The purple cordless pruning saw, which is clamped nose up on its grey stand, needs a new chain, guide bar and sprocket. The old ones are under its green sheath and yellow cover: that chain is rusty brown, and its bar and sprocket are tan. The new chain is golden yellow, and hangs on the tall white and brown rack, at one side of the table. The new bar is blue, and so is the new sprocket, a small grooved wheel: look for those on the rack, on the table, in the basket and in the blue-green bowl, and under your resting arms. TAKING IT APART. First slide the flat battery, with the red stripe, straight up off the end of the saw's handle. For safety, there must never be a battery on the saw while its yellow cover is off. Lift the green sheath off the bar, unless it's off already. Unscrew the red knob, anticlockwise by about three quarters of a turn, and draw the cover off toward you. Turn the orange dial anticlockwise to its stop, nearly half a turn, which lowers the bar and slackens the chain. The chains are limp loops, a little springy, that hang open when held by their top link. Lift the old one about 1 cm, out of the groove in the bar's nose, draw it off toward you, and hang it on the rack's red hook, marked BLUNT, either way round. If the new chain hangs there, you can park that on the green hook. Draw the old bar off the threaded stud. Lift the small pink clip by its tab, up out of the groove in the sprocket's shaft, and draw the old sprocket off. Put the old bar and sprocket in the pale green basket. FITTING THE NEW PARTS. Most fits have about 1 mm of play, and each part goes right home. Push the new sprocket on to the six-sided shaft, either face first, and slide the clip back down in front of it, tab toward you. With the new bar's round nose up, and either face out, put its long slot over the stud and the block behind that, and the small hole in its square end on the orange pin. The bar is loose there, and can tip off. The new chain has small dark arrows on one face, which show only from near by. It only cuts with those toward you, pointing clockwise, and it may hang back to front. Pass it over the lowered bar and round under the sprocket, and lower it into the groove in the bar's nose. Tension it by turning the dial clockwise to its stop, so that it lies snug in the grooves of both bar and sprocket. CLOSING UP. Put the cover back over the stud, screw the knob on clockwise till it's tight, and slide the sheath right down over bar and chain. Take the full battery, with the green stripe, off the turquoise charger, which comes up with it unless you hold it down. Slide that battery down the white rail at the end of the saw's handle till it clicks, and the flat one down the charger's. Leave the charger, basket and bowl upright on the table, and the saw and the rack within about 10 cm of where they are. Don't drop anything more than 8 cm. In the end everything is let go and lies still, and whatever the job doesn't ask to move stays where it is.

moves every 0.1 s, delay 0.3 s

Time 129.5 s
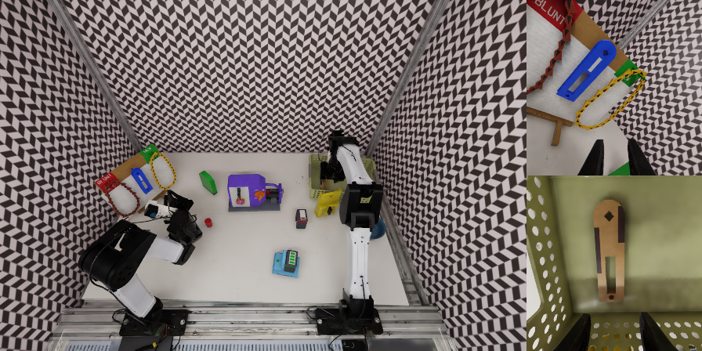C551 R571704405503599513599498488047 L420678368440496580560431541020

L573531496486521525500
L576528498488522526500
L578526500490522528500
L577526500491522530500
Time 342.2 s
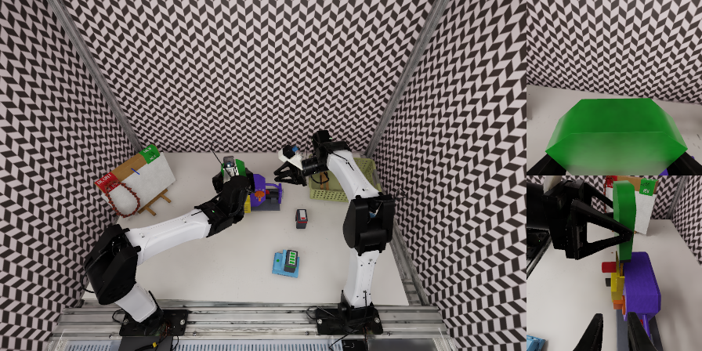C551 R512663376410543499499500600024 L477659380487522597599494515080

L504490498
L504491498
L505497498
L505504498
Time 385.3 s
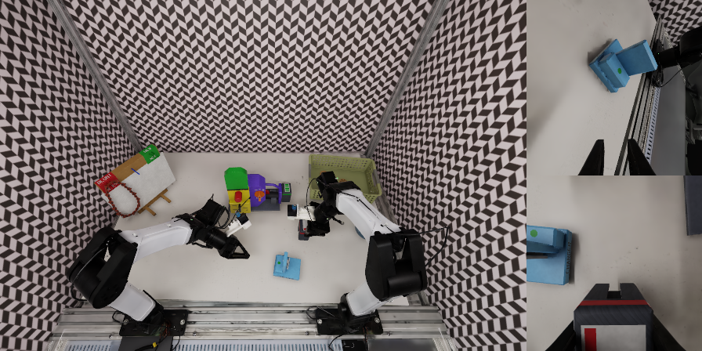C551 R541698345465594503507500600054 L488699323579557478536428440020

R496486459499504501490
R493487461499505501490
R492491466499506502490
R491494470500506502490
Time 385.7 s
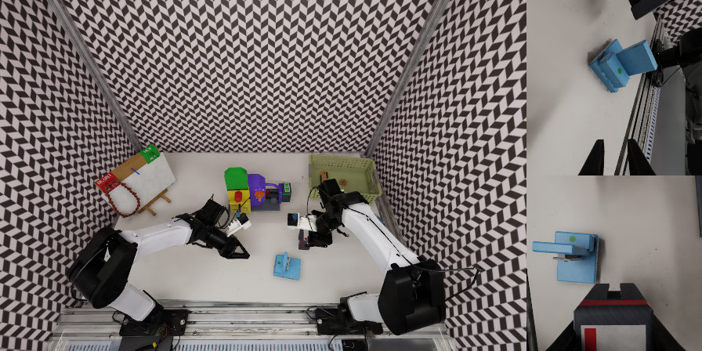C551 R539692334465593505510499600054 L488699323579557478536428440020

R493496476500506502490
R495497481500506502490
R497498488500505501490
R497502492500504501490
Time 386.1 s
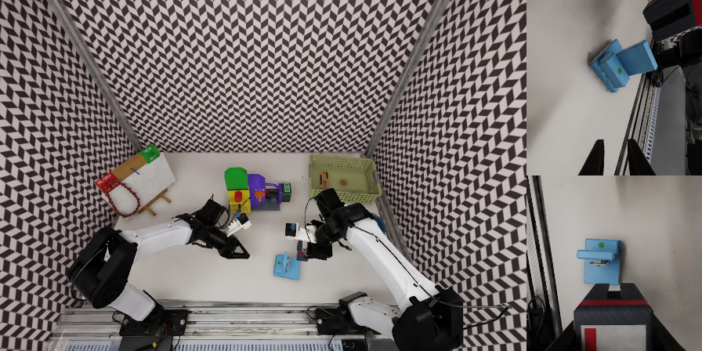C551 R536688322464593505513500599054 L488699323579557478536428440020

R496505494501503501490
R495507495502503502490
R493506497503503502490
R492504499504503503490
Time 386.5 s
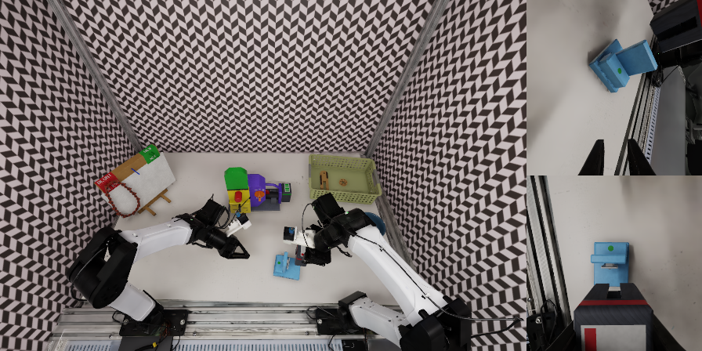C551 R535688318464593505516501599054 L488699323579557478536428440020

R492503501504502503490
R494502502504502503490
R496500503505502503490
R497499503505501503490
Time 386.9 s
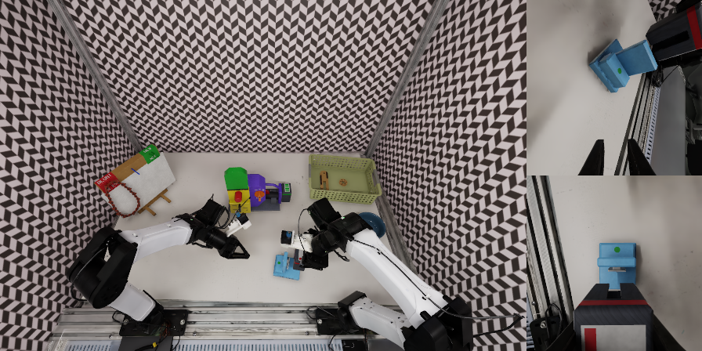C551 R533690316464593504518503598054 L488699323579557478536428440020

R498499502504501502490
R499499502504500502490
R499499502504500502490
R499499502504500502490
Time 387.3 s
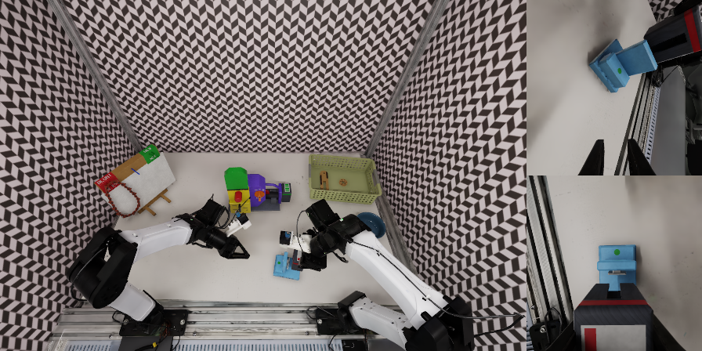C551 R532690316464593505519502598054 L488699323579557478536428440020

R499499502
R499500502
hold
hold
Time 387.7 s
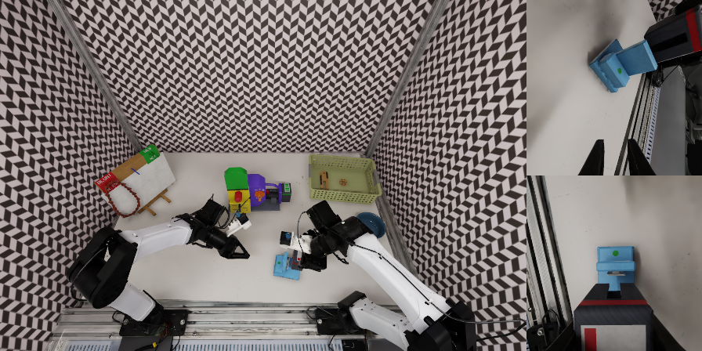C551 R532690316463592507519500598054 L488699323579557478536428440020

hold
hold
R497501500
R494501500
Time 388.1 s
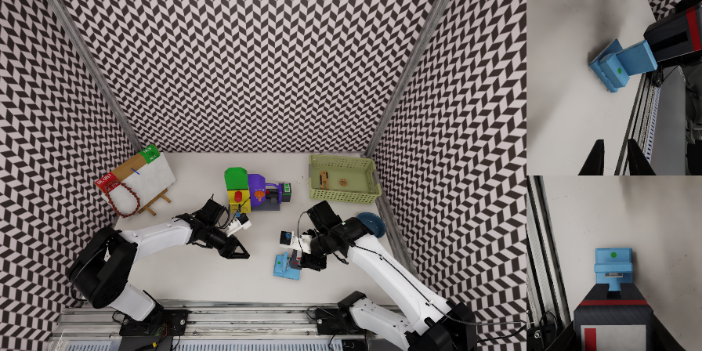C551 R532690316462592509519499598054 L488699323579557478536428440020

R493502501
R492503503499501499490
R493505504
R494504504
R496504504
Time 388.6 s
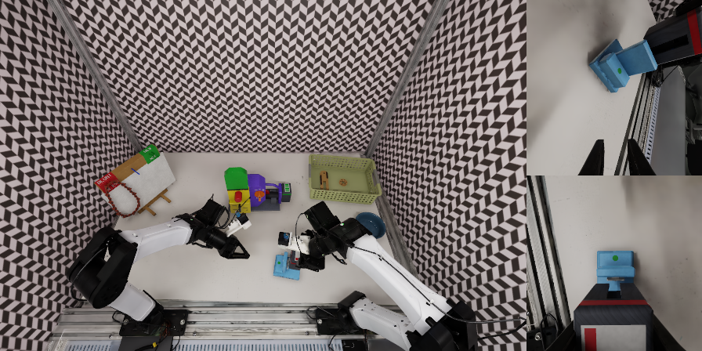C551 R530690316462592509518498598054 L488699323579557478536428440020

R497506504
R498508503
R499510502
R499510502
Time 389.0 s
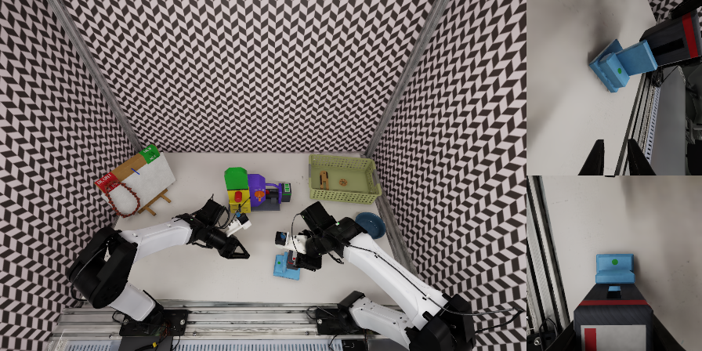C551 R529691316462592508519499598054 L488699323579557478536428440020

R499509502
R499509502
R498509502
R499507502
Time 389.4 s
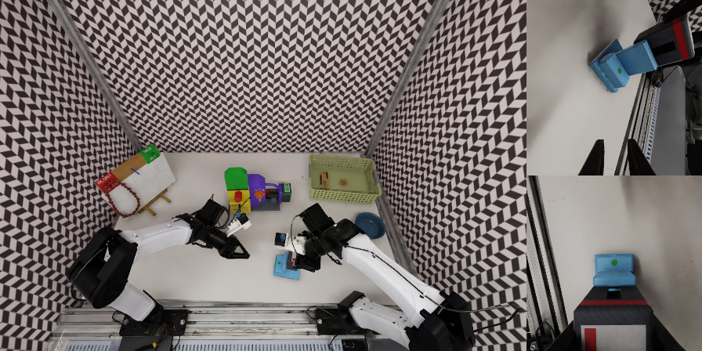C551 R528694317463592508519499598054 L488699323579557478536428440020

R499504502
R499502502
R499501502
R499501501
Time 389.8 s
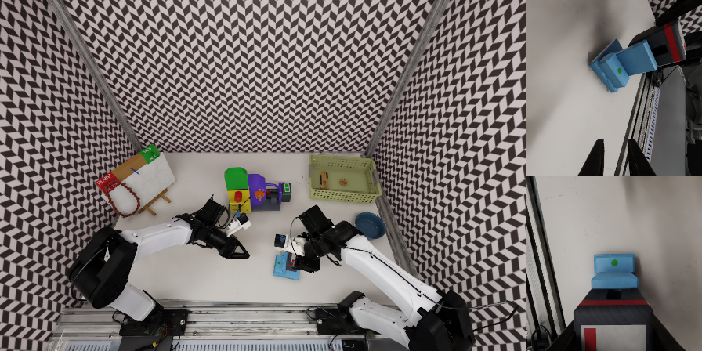C551 R528696317463592508519499598054 L488699323579557478536428440020

R499501501
hold
hold
hold
hold
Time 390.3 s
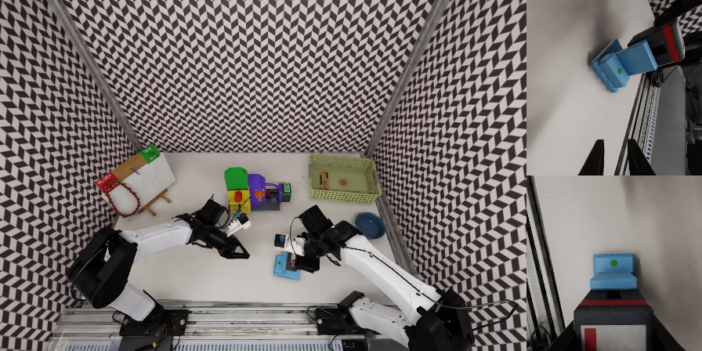C551 R528696317463593508520499598054 L488699323579557478536428440020

hold
R499502501500500500506
R499505501
R499507500499500500500
R500509500
R500511499
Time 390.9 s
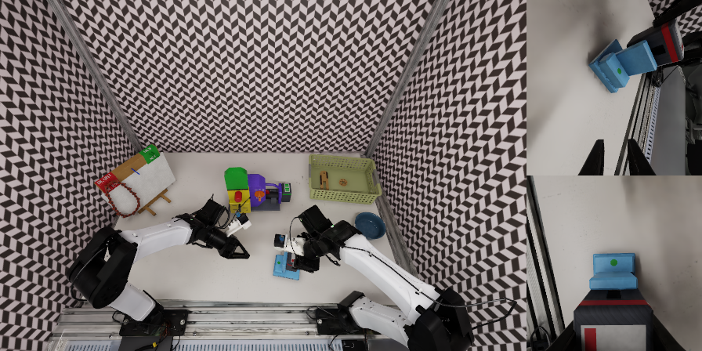C551 R528697317463593508520499598054 L488699323579557478536428440020

R501511498498500499500
R501511498
R502512498
R502512498
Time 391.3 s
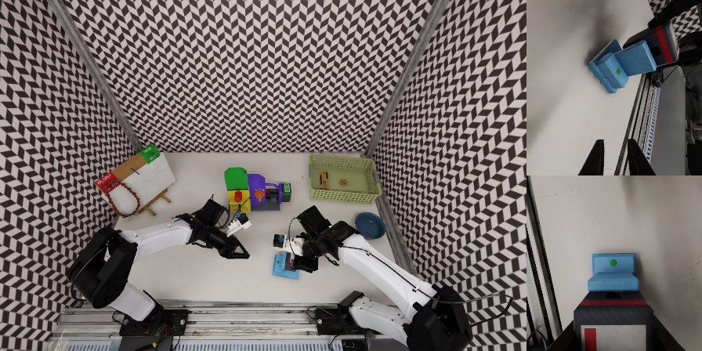C551 R528698317463593508519499598054 L488699323579557478536428440020

R502512497
R503512497
R503512497
R503513497
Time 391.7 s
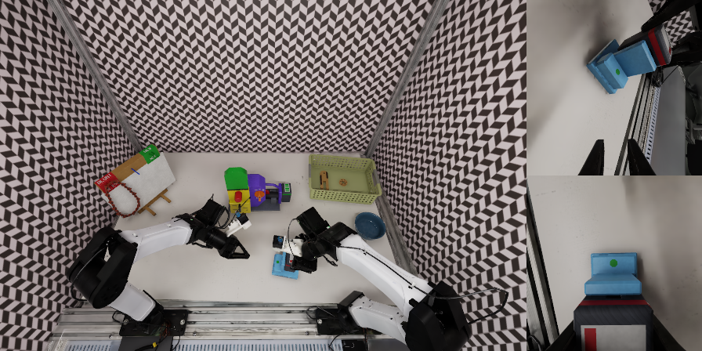C551 R527701318463593508519500598054 L488699323579557478536428440020

R503513497
R504512496
R504512496
R504513496
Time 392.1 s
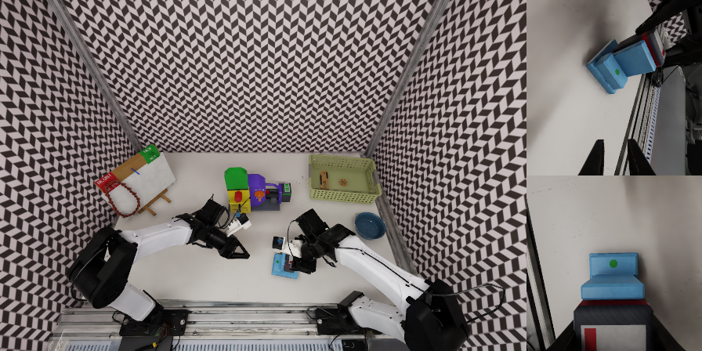C551 R527703318462592508519499598054 L488699323579557478536428440020

R504513496
R504515496
R505516495498501498500
R505515495498501498500
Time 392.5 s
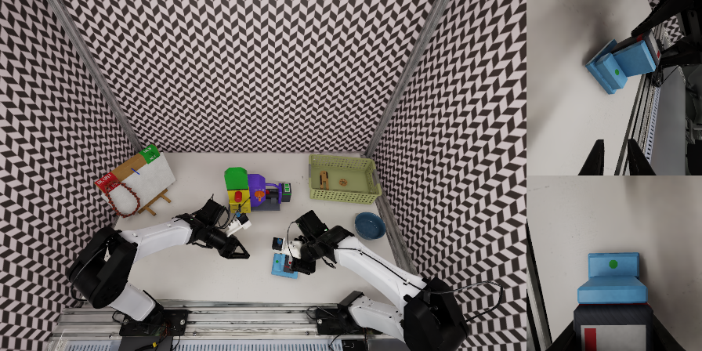C551 R527705318462592508519499598054 L488699323579557478536428440020

R506515494497501497500
R507515493497500496500
R508515493496500495500
R509515493496500495500
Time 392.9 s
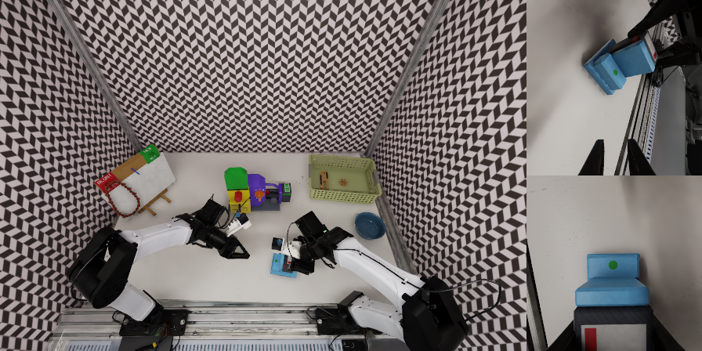C551 R526706319460591509519498598054 L488699323579557478536428440020

R509515492496500495500
R509515492496500495500
R509515492496500495500
R509515492496500495500
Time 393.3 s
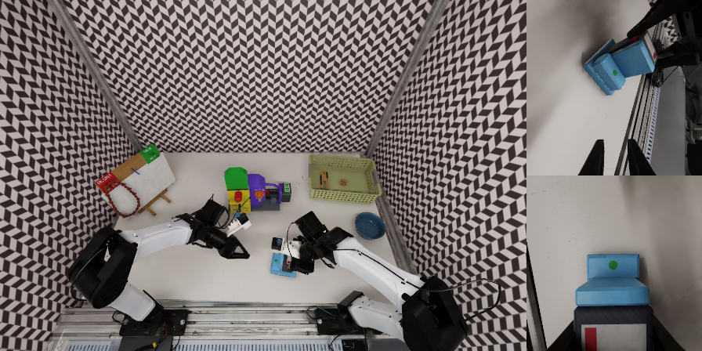C551 R526706319460591510520498598054 L488699323579557478536428440020

R507513494496501495500
R505511495496501495500
R505511495496501495500
R504509496496501496500
R504507497496501496500
R504507497497501496500
R504509497497501496500
R504511497497501496500
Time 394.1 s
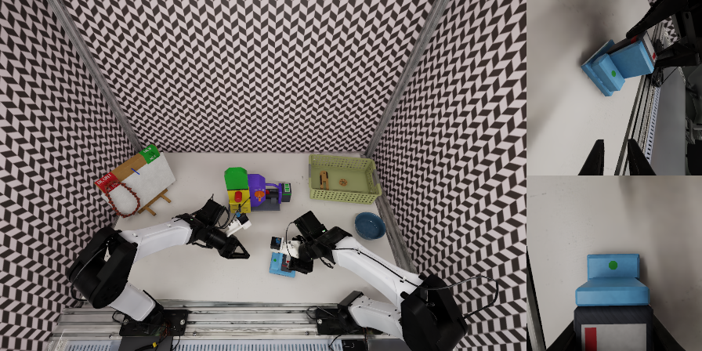C551 R525706319460591510520498598054 L488699323579557478536428440020

R505514497497501496500
R505517496497501496500
R506518496497501495500
R507521495496500495500
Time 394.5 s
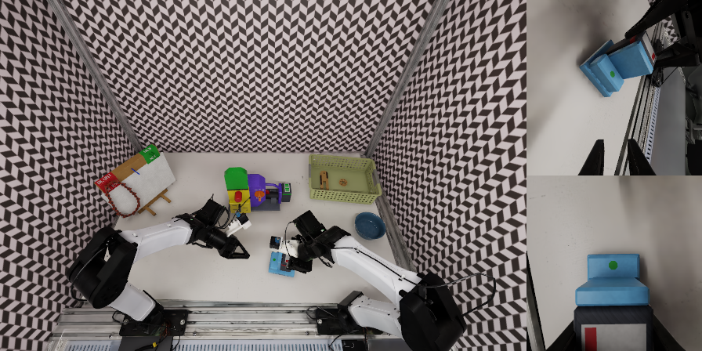C551 R524706320460591510520498598054 L488699323579557478536428440020

R509524493496500494500
R511524492496500494500
R513523490495501493500
R514524489495501492500
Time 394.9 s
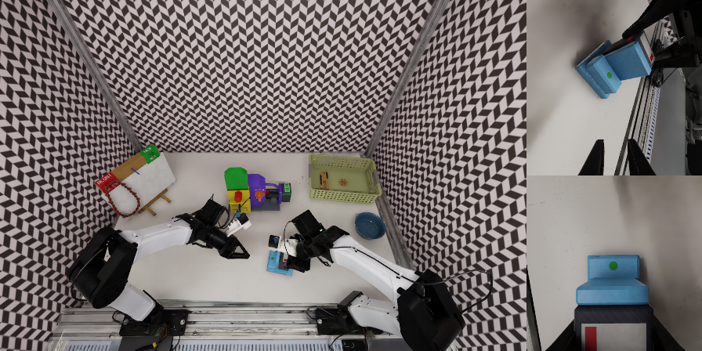C551 R523706321458590510520498598054 L488699323579557478536428440020

R515524489495501492500
R515524489495501491500
R516524488494501491500
R517524488494501491500
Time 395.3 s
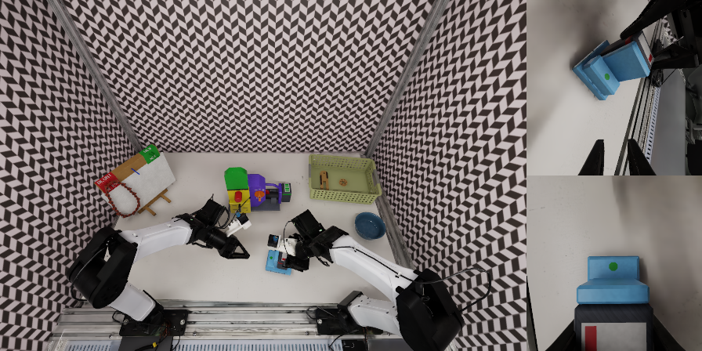C551 R521706321456589511520498598054 L488699323579557478536428440020

R517524488494501491500
R517524488494501491500
R515521489494501491500
R514519490495501491500
R513517491495501491500
R511515492495501491500
R510513493495501491500
R510512493496501491500
R510509494496501492500
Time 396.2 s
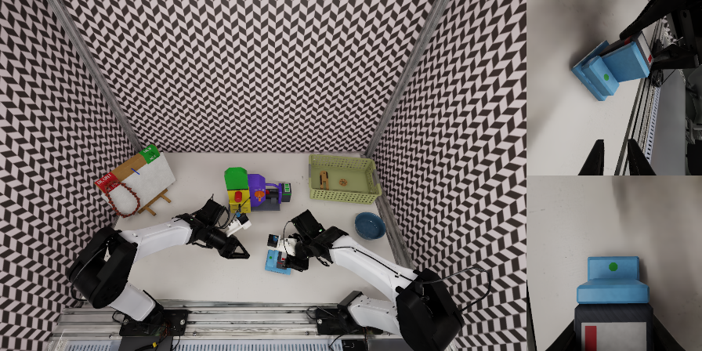C551 R521706321455589511520498598054 L488699323579557478536428440020

R509507494496502492500
R508506495497502493500
R507503496497502493500
R506501497497501494500
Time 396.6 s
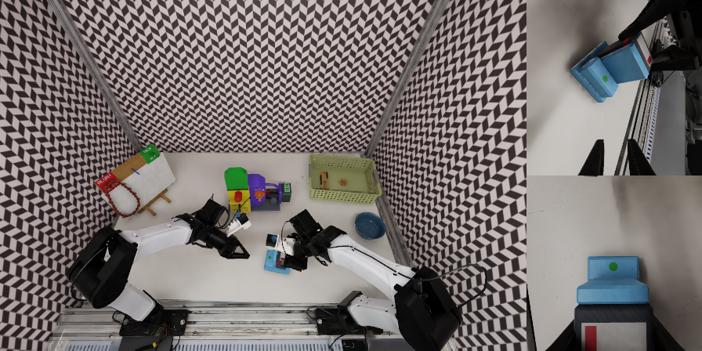C551 R520706322456589511520498598054 L488699323579557478536428440020

R505500498498501495500
R505500498498501496500
R505500498498501496500
R506500498498501496514
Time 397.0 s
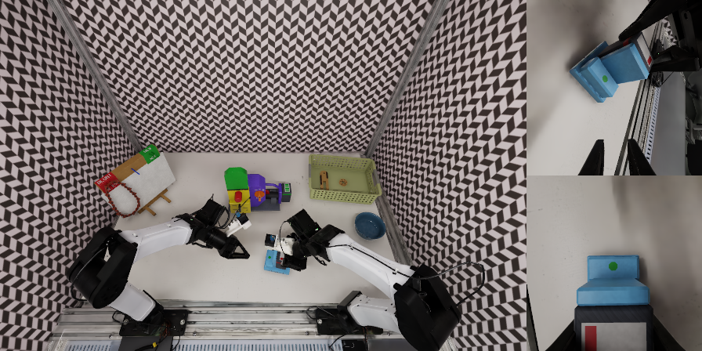C551 R520706322458590511520497598054 L488699323579557478536428440020

R506501498498501496505
R505500498499501497500
R504499499
R503499500
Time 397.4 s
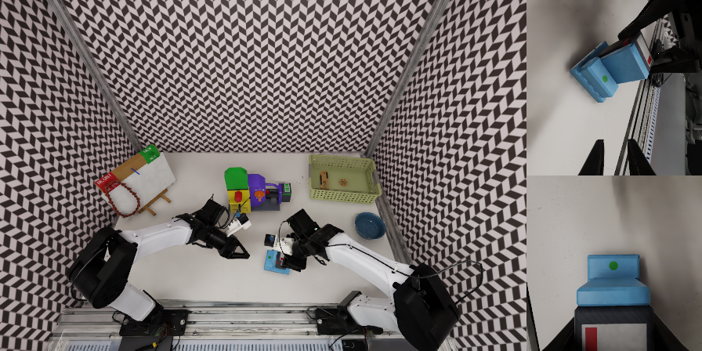C551 R520706321460591510520498598061 L488699323579557478536428440020

R502498500
R501499500
R500499500500500500490
R500499501500500500490
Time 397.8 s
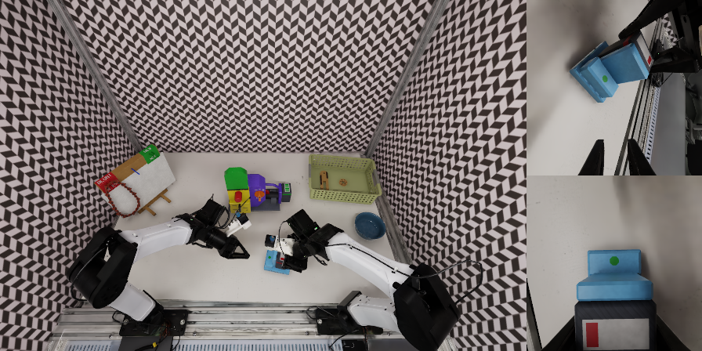C551 R521706321462592510521498598060 L488699323579557478536428440020

R499499501500500501494
R499499501500500501495
hold
hold
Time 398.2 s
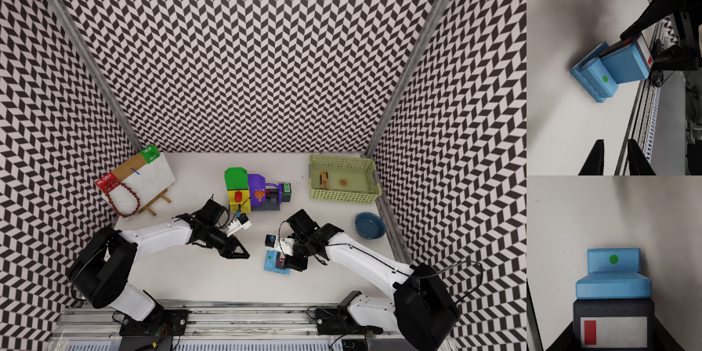C551 R521706321462592510521498598054 L488699323579557478536428440020

R499502501499500499506
R499505501498501498500
R499506501498501498500
R500509500
R501512498
R501513498
R502516498
R503519497
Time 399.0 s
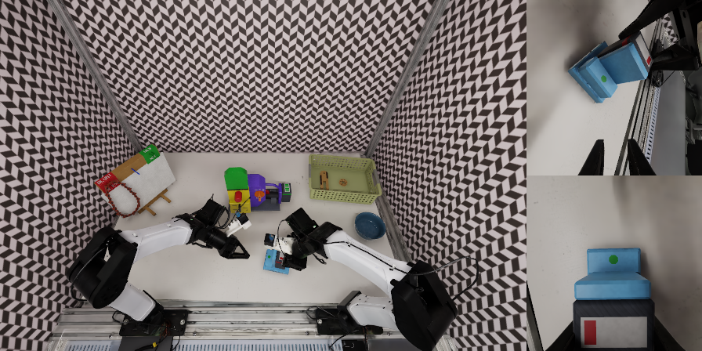C551 R521706322463592509521499598054 L488699323579557478536428440020

R504520496498500497500
R505523494497500497500
R505525494497500496500
R506526494497500496500
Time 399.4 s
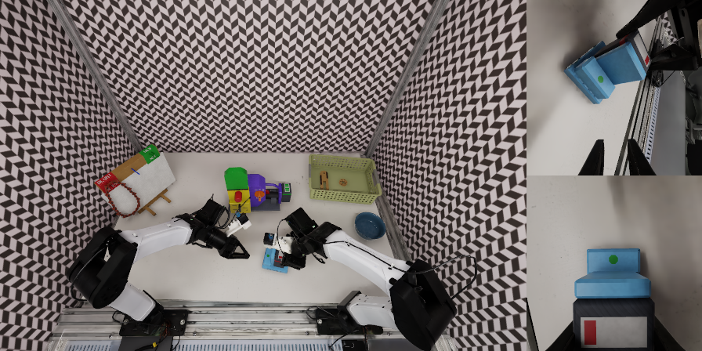C551 R520706323462592510522498598054 L488699323579557478536428440020

R508529493497500495500
R509532491496500495500
R511533490496500494500
R513532489495500492500
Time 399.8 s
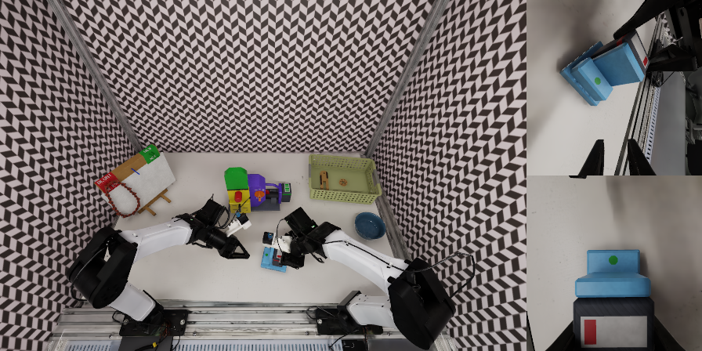C551 R518706323459591511521498598054 L488699323579557478536428440020

R516532487495501491500
R518532487494501490500
R519532486494501489500
R519532486494501489500
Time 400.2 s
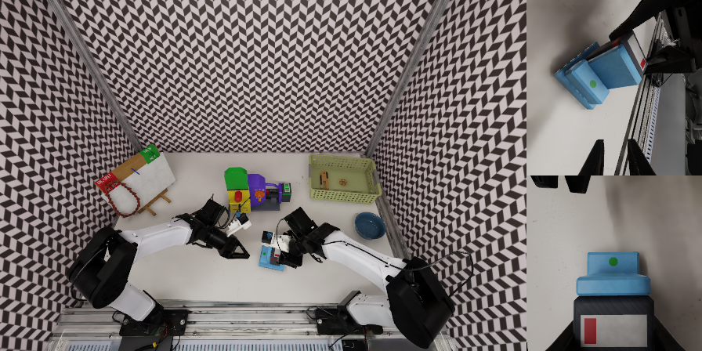C551 R516706324455589512521497598054 L488699323579557478536428440020

R519532486494501489500
R519532486494501489500
R519532486494501489500
R518530487494501489500
R516528488494501489500
R515527488494501489500
R514524489494501489500
R513522490495501489500
R513521490495501489500
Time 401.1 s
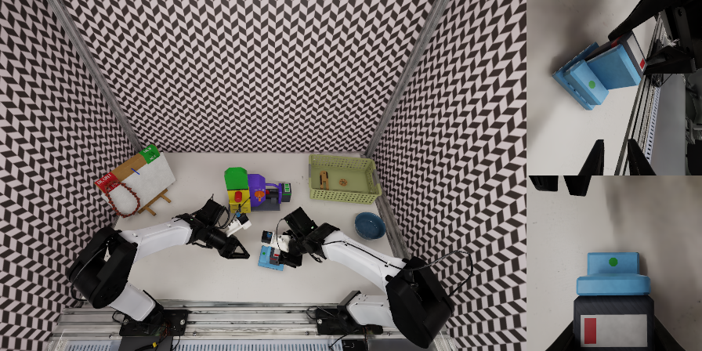C551 R516706325455588512521497598054 L488699323579557478536428440020

R512519490495502489500
R511517491495502490500
R511516491495502490500
R510514492495501491500
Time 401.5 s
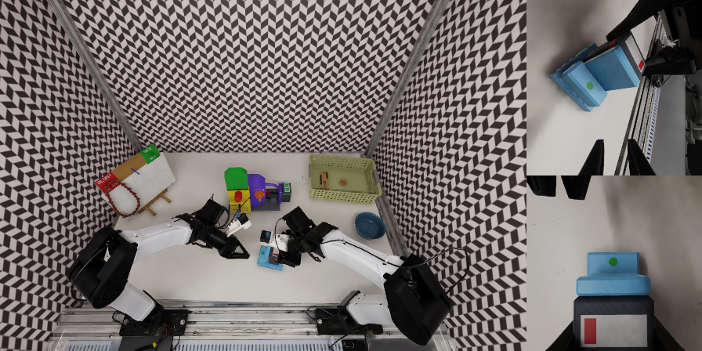C551 R515706325456589512521497598054 L488699323579557478536428440020

R508511493496501492500
R507510494496501493500
R506508494497501493500
R505506495497501494500
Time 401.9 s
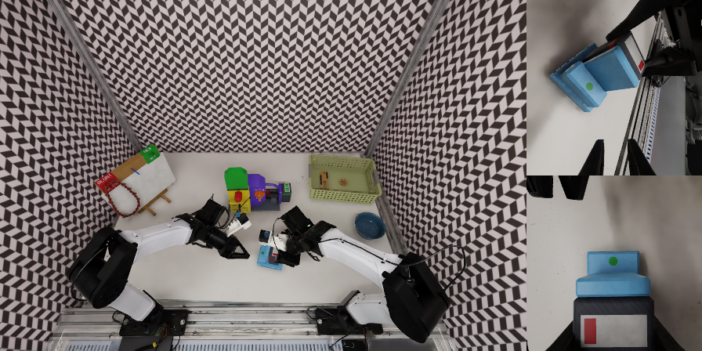C551 R515706325458590511521498598054 L488699323579557478536428440020

R504505496498501494500
R503503497498501495500
R502502498498501496500
R502501499498501496500
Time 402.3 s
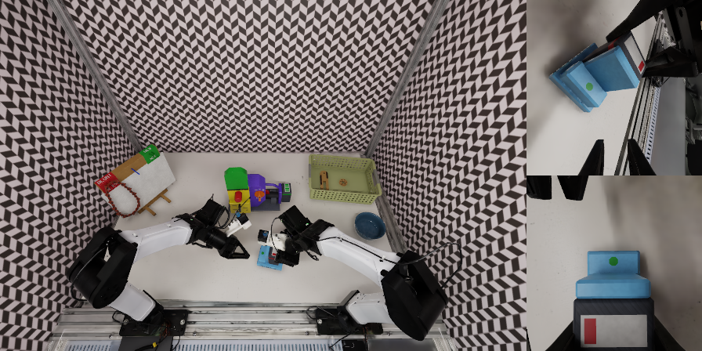C551 R515706325460591511521498598054 L488699323579557478536428440020

R502502499499501497500
R502502499499501497500
R502502499500501498514
R502502499500501498505
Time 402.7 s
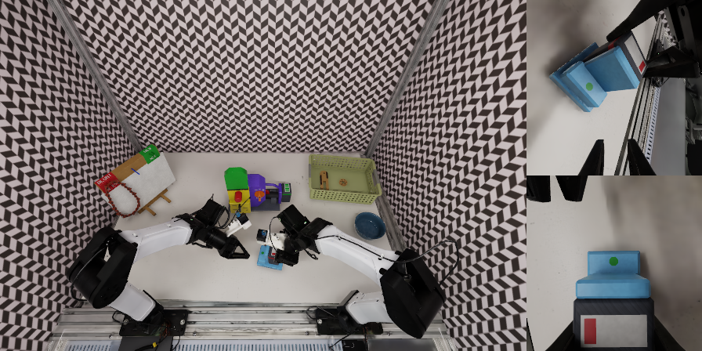C551 R515706325462592510522499598054 L488699323579557478536428440020

R501502499
R501502499
R501502499
R501502499
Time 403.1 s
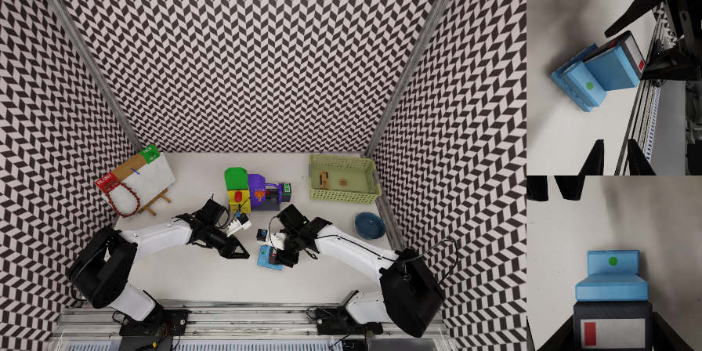C551 R515706325463592510522499597062 L488699323579557478536428440020

hold
R500501499499499499490
R500502499499499499490
R500501499499499500494
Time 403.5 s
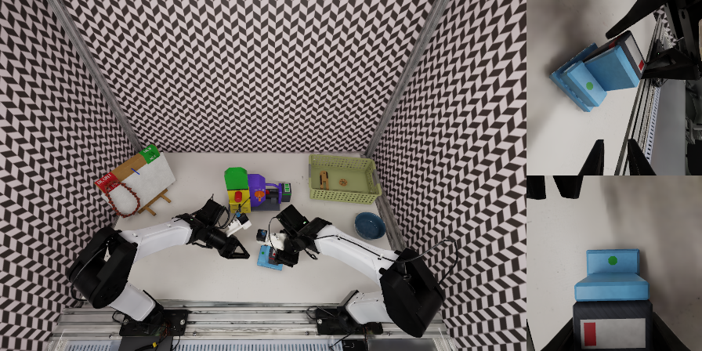C551 R515706325463593510523498597060 L488699323579557478536428440020

R500501499500499500495
R500501499500500500495
R500501499500500500495
R500504499499500498505
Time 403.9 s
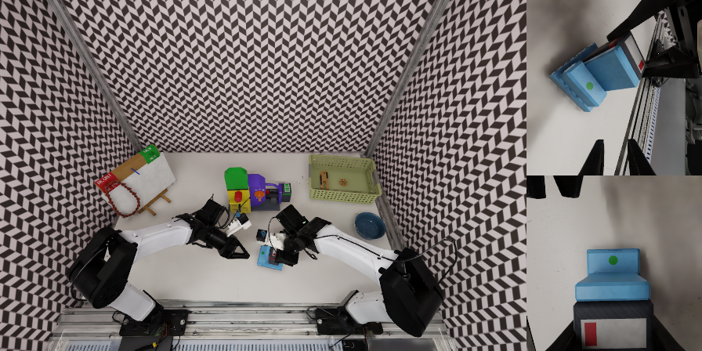C551 R515706325464593510523498597054 L488699323579557478536428440020

R500507499498500497500
R501508499498500497500
R502511499498500497500
R504514498498500497500
R504514498498500497500
R504517497498501497500
R504520497498501497500
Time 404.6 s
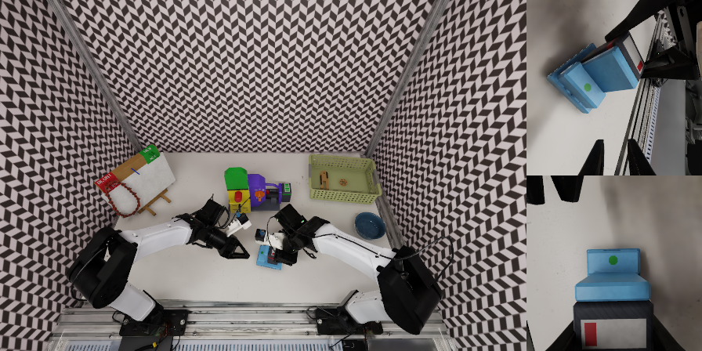C551 R514706325464593510522498598054 L488699323579557478536428440020

R504521497498501497500
R506523496497501497500
R507526495497501496500
R508527494496501495500
R510529493496501494500
R512532492495501493500
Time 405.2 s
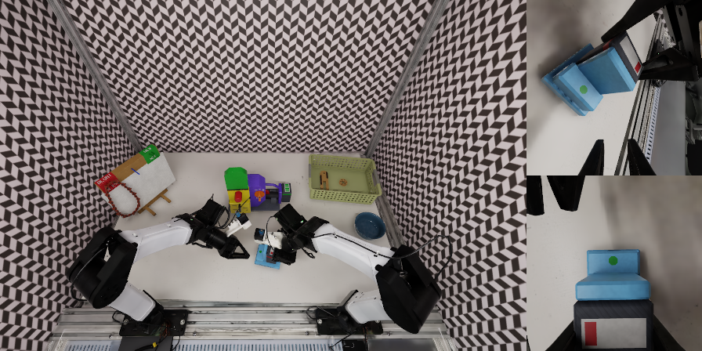C551 R513706326462592510522498598054 L488699323579557478536428440020

R515533490495501492500
R516533490495501492500
R517533489495501491500
R519533488494502490500
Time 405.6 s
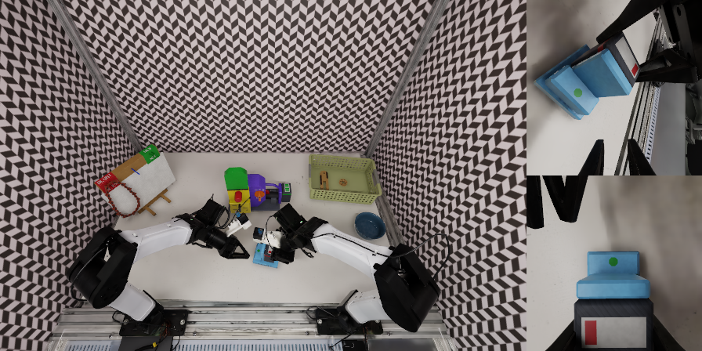C551 R511706327459590511521497598054 L488699323579557478536428440020

R520533488494502489500
R521533487494502489500
R521533487494502489500
R521533487494502489500
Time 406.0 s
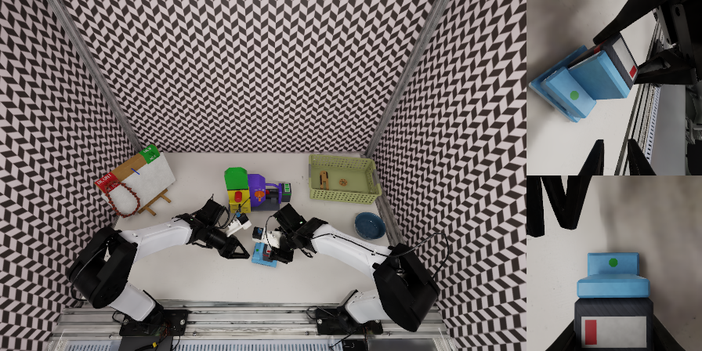C551 R510706328457589512521497598054 L488699323579557478536428440020

R521533487493502488500
R522533487493502488500
R520530488494502488500
R518528489494502489500
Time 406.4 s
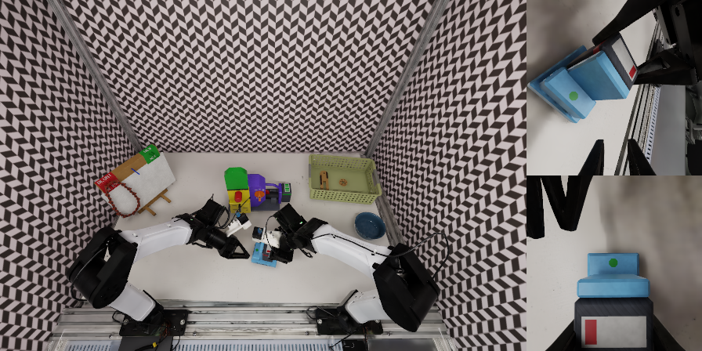C551 R509706328456589512521497598054 L488699323579557478536428440020

R518527489494502489500
R516525490494502489500
R514523491494502489500
R514521491494502489500
R514519491495502490500
R514517491495502490500
R513516491495502491500
R511514492495502491500
